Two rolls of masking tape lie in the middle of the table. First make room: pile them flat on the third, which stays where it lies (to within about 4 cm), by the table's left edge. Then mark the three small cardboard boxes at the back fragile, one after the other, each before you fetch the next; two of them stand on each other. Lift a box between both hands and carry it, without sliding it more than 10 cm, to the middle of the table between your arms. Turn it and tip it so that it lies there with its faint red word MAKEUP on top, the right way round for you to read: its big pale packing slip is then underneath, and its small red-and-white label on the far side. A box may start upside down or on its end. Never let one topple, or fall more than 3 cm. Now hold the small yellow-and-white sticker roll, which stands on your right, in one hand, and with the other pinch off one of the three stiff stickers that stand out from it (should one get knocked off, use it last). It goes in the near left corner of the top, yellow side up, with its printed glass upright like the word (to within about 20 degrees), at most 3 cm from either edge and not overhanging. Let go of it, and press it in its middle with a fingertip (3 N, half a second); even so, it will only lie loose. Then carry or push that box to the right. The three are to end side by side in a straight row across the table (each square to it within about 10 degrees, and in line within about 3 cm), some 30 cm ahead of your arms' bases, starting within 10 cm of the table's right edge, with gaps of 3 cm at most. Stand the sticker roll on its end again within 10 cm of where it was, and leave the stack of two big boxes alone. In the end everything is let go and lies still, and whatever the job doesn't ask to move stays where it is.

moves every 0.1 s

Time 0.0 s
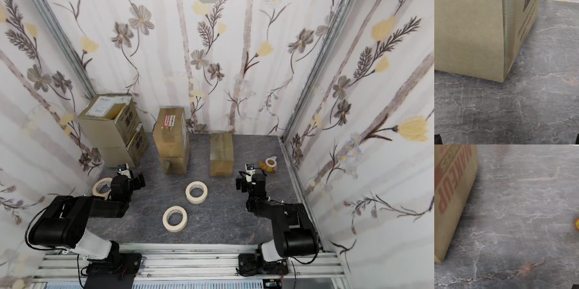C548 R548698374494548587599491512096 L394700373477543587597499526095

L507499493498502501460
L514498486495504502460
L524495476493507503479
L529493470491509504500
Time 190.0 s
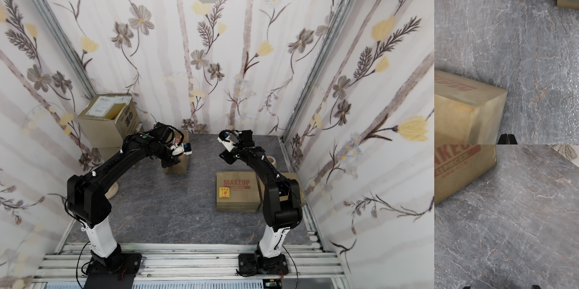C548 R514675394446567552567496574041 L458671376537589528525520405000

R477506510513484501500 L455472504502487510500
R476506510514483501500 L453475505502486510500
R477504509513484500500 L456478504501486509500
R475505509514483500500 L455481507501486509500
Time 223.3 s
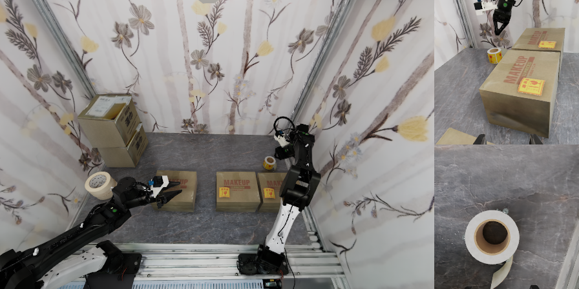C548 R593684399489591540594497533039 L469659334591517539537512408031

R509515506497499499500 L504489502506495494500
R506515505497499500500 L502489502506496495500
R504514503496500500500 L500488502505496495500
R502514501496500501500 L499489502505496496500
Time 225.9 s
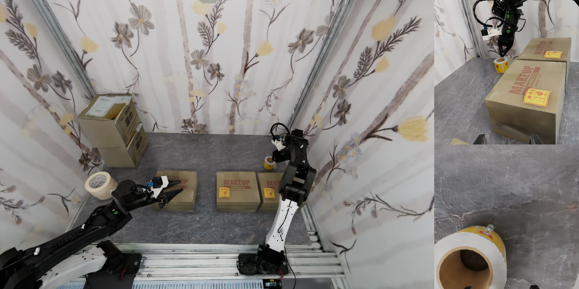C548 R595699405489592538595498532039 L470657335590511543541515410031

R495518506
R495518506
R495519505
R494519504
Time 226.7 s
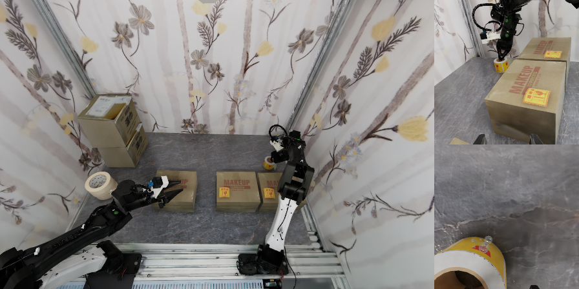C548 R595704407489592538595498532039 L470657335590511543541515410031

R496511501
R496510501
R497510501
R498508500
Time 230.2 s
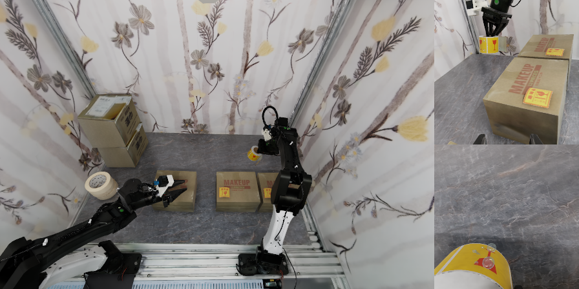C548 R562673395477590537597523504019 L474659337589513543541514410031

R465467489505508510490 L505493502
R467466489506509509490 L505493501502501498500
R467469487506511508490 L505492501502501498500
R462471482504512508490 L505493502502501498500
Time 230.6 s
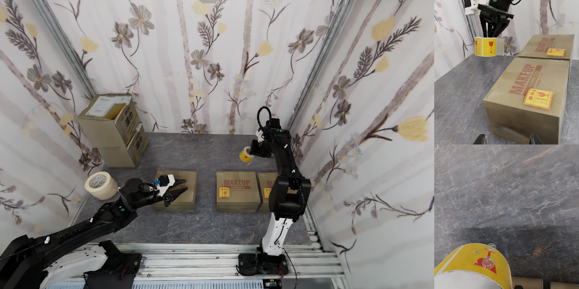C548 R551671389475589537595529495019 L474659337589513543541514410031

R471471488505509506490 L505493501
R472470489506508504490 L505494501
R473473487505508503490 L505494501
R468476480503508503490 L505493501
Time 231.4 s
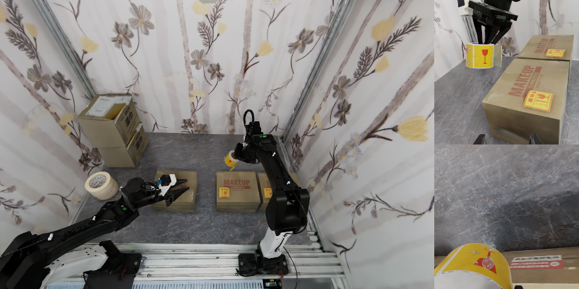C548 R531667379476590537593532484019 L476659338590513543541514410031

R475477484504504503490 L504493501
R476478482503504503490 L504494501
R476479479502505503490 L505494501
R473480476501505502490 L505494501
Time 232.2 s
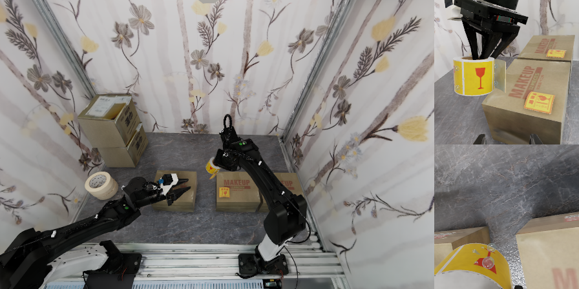C548 R509663365475591533592533481019 L477659338590513543541514410031

R487482485501505502490 L505493501
R489480487502504502490 L505494501
R490479489503503503490 L504495501
R494478494505503503490 L504494501
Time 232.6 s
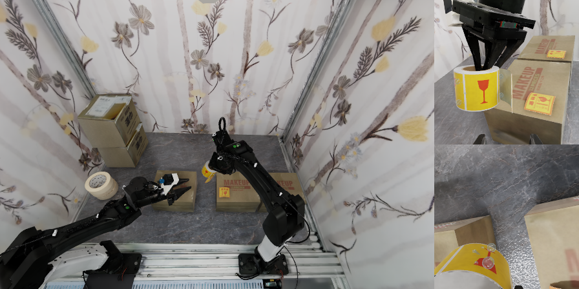C548 R505664361476592531592531478019 L478659339590513543541515410031

R495477496505502503490 L504494501
R495477496505502503490 L504494501
R494476495505502503490 L503495501
R493476495505501503490 L502496501
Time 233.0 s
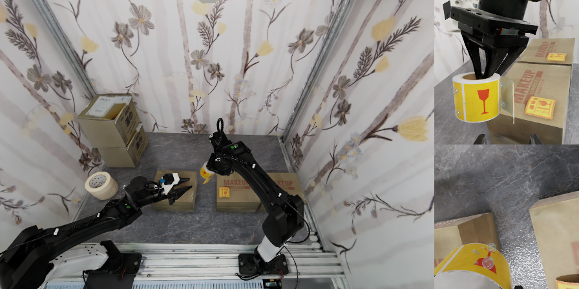C548 R503664359477592530592531476019 L479658339590511542541515410031

R493476495505501503490 L502498501
R494477497505501503490
R497479498505501503490
R499479500505501503490
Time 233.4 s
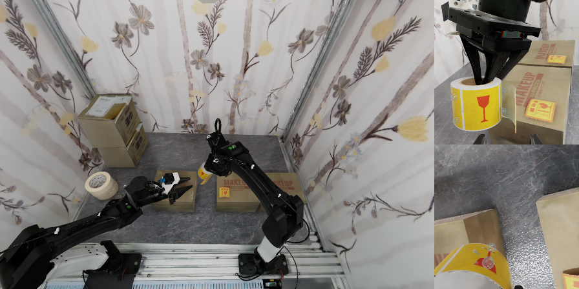C548 R501663358476592530592531476019 L479657339590510542541515410031

R500480501505501503490
R500480501505501503490
R500480501505501503490
R500482500505501503490
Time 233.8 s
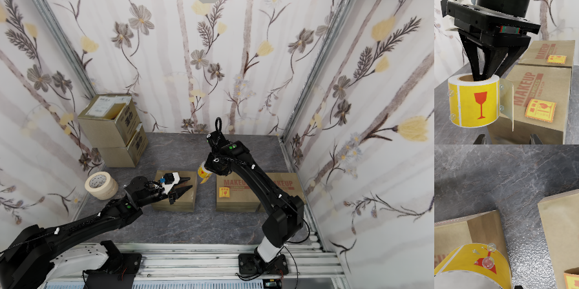C548 R501661359476592532591533476019 L479657339590510542541515410031

R501486499504500502490
R500491499
R499497500
hold
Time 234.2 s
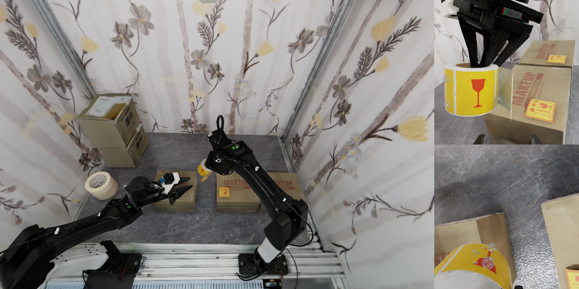C548 R501658358474590535591535477019 L479657339590510542541515410031

R500503500
R500503500
R500503500
R500503501
R500503500
R500503500
R500503500
R500503500
R500503500 L508501503501500500500
R500503500 L516502506503499500500
R500503500 L522502509504499500500
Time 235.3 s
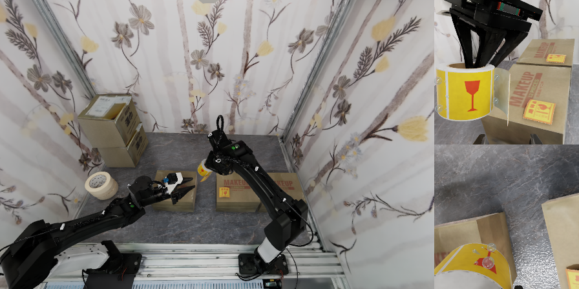C548 R501658358474590535591535477019 L483659340590512542540515410031

R500502500 L521499510505499500500
R500502501 L517494511506498499500
L510492508506498499500
L508493506506499499500
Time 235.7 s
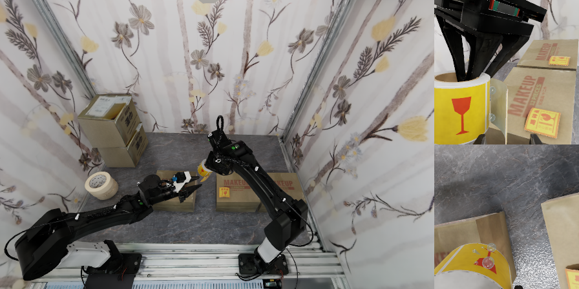C548 R501658358474590535591535477019 L488660342590511542540516410031

L507496506505499499500
L508497506504499500500
L508498505503500500500
L508496505503500500500
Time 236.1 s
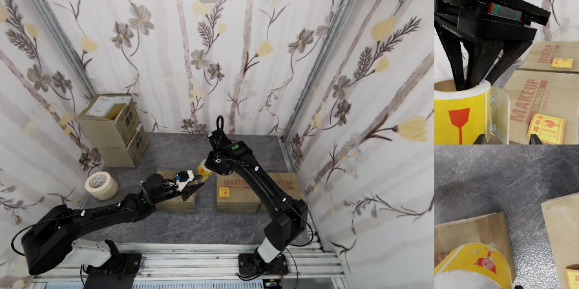C548 R501658358474590535591535477019 L491659344590510543541517410031

L508497505503500500500
L507498504503500500500
L504499502
L501499501
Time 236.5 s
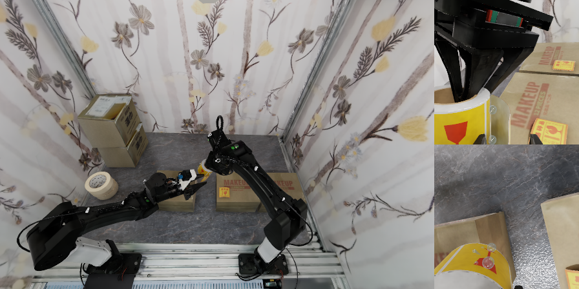C548 R501658358475590535591535477019 L493659345590510543541517410031

L500498501503500500500
L500498501
hold
hold
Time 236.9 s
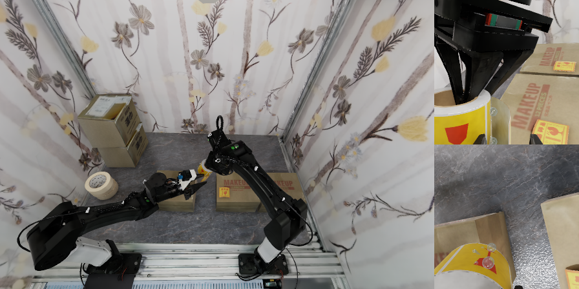C548 R501658358475590535591535477019 L493659345590509543541519411031

hold
hold
L499500500500500500469
L500500500500499500469
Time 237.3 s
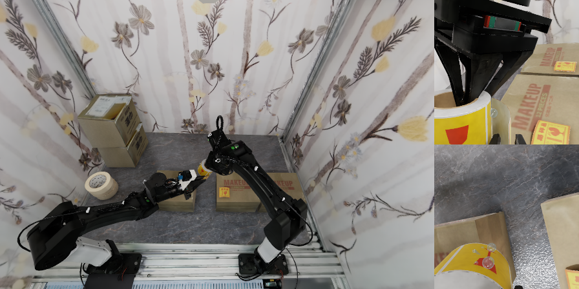C548 R501658358474590535591535477019 L493659345590509543540520411005

L499500500500499500489
hold
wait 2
R504501504 L495499496
R507503509 L492498490
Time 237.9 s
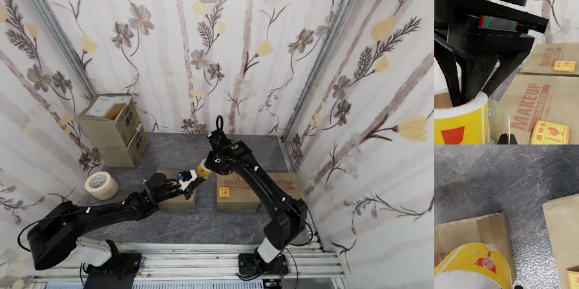C548 R501658358474590535591535478019 L493659344590509543541520411000

R515505517500500501490 L484498485496498500500
R524507525501502502490 L477497481492498499500
R540508534505505502490 L473498483487497498500
R554512538507507501490 L472501487483496497500
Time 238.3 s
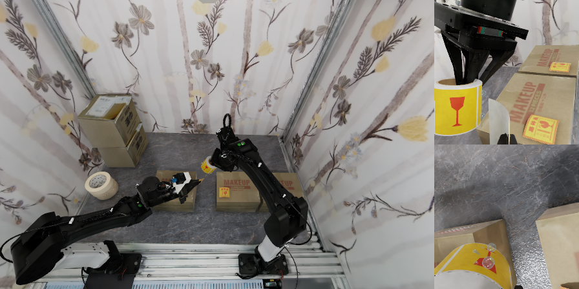C548 R509661365471589534589539474019 L488655340589508545543516411000

R539510525506502504490 L477510493482496499500
R527500520509499508490 L478522497478496502500
R523492518511497512490 L479526498476496503500
R525489518512498514490 L478523497476496502500
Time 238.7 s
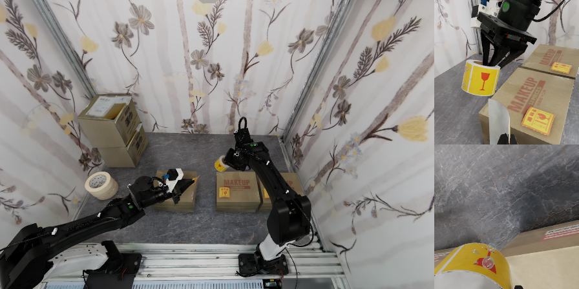C548 R522668371470588537586542470019 L482655340586514549549502413000

R529489520512499514490 L478521496476496501500
R527490520512499513490 L479521495476497500500
R524491520512499513490 L480520494476497500500
R524493520510500509490 L481520493476498500500
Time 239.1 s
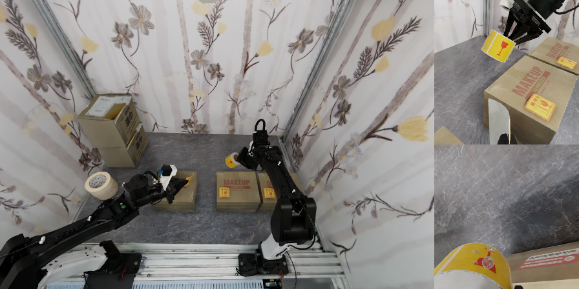C548 R535670377465582544580551468019 L475657340583522551555486417000

R525495521508501505490 L482518493476498500500
R525499522506501503490 L482515493477498499500
R528502523503500498490 L483512493477498498500
R532500524502498494490 L483508493477498498500
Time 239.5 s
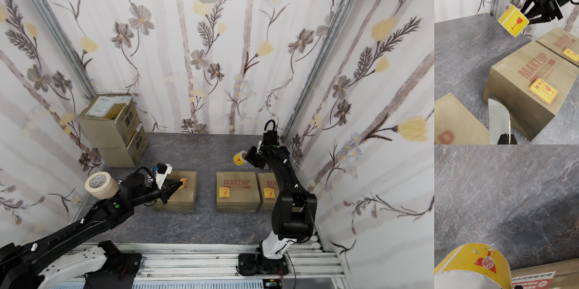C548 R546673383467582547578552465019 L469661341580531551559471425000

R532495523503496491490 L484506493478498497500
R536496519502496488490 L484506493478498497500
R538500516499495486490 L484508492478498497500
R539502514498495485490 L485508491478498497500
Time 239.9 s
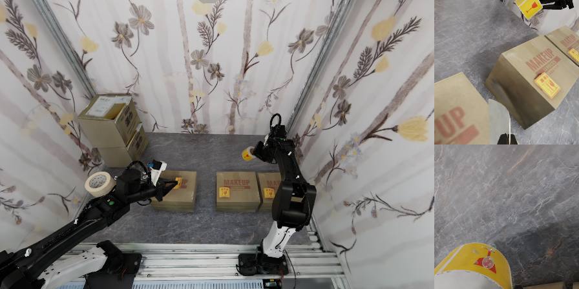C548 R558673391475584548585543468019 L464662341578539550563457435000

R540503514497494484490 L485507491478499497500
R541504512497494484490 L485507490478499497500
R541503512497494484490 L485506491478498497500
R541506511496494483490 L485508490478498497500
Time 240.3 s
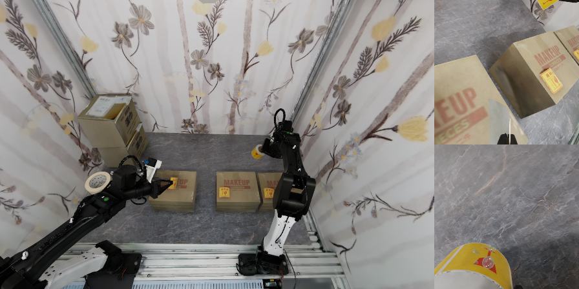C548 R572674396487589545592528471019 L458663342576546547565446447000

R541508511496494483490 L485509489477498497500
R539509511496494484490 L485510490477498497500
R538515511496495485490 L485511490476498496500
R538519511496495485490 L485511489476498496500
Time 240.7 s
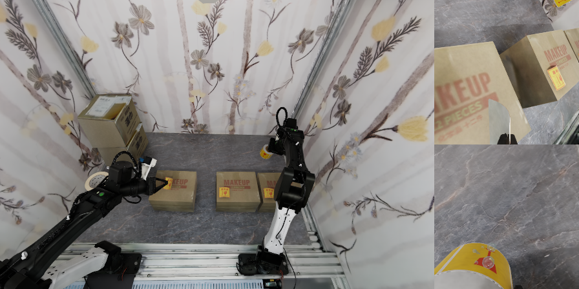C548 R584678401500591541596512475019 L452665342574552543567437461000

R535521510496495486490 L486511489477499496500
R528528510497496489490 L486510488477499496500
R522532510499497491490 L485511488476498495500
R515527509501498493490 L489509487479499495500
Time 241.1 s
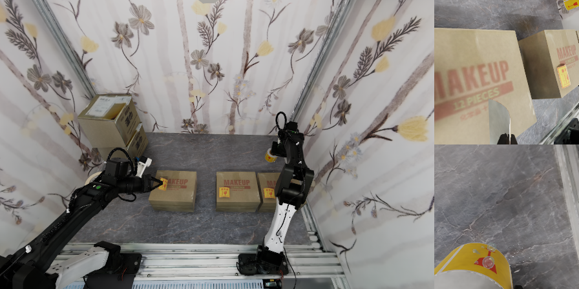C548 R592688403508593537598501478019 L447667343572558538568431477000

R509531506501498496490 L490510487479499495500
R506531506 L491508487481500495500
R505527506 L492507488483500495500
R504524506 L494508488486500496500
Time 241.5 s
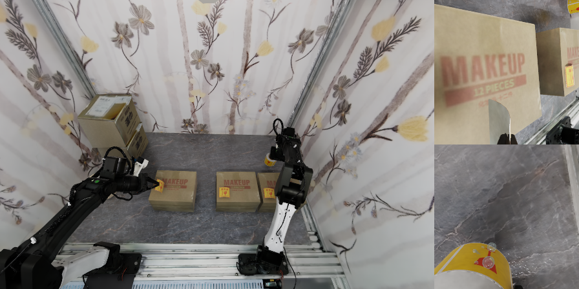C548 R593697403509593536598498480019 L443670343571562532568427491000

R504520506 L496509488488501496500
R503517505 L497509489489501496500
R503513505 L498507490491502496500
R503512504 L500507490493503496500
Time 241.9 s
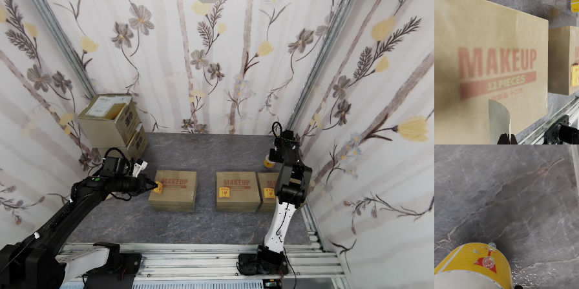C548 R593701404510592538598498480019 L441673343571564529568427497000

R502512503 L502507490495503496500
R502513501 L503508490495503496500
R501512500 L503509490495502496500
R502512501 L503512490495502496500
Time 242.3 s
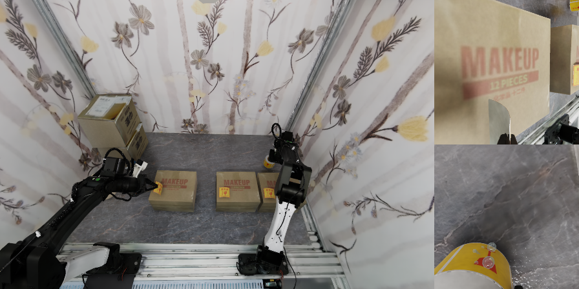C548 R593703404510592538598498480019 L441674342571564528568426497000

R502512501499501500490 L503513490495502496500
R502511501 L503510491495502496500
R501509500 L503507491496502496500
R501506500 L503505492496502496500
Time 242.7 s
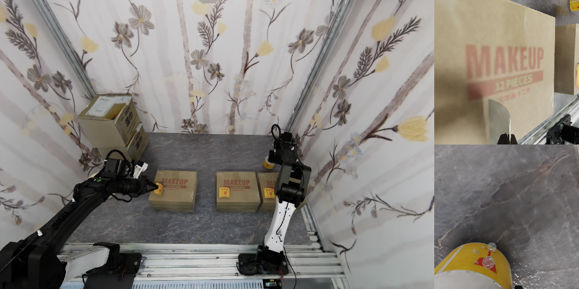C548 R594705404510592537598497480019 L441675342571564528568426496000

R500504500 L503505491495502496500
R500504501 L503505490495502496500
R500504500 L503505490495502496500
R500504500 L502505491495502497500
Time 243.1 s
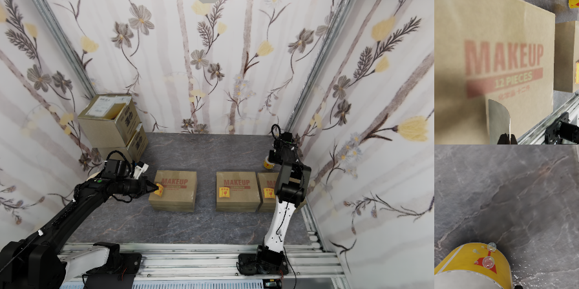C548 R594705404511592537598497480019 L441676341573563527566425497000

R500504499 L501503494497501498500
R500503500 L501502496
L500501497
L500501498
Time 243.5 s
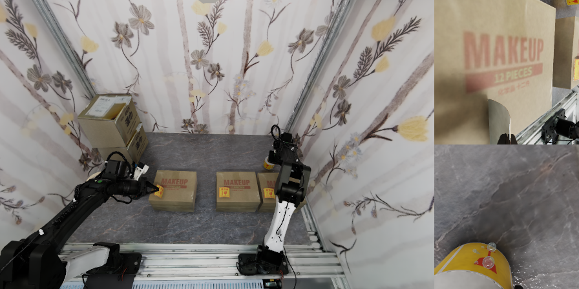C548 R594706404510592537598497480019 L441677340574563525565424498000

hold
hold
hold
R500499500500500501516 L499500500500500500520
R500499500500500501516 L499499500500500500520
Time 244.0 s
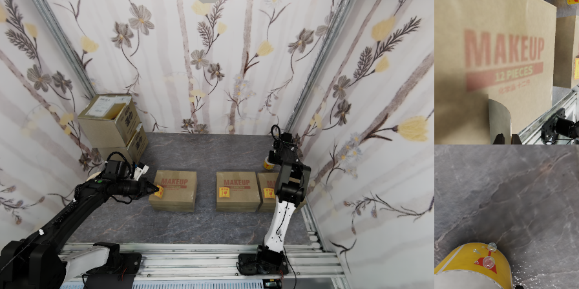C548 R594706404510592537598497479027 L441677340574563524565424499012

R500499500500500500514 L499499500500500500514
hold
hold
hold
R499494499 L496502501500500507500
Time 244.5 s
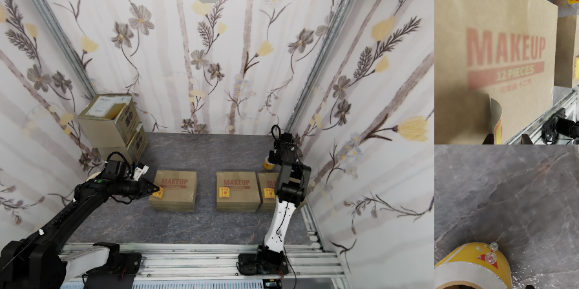C548 R594706404510592537598497479034 L441677340574563524565424499019

R499490498 L491505501501500514500
R499481497 L488508502501500521500
R499472497 L485510504502499526500
R499461496 L484512503501499526500
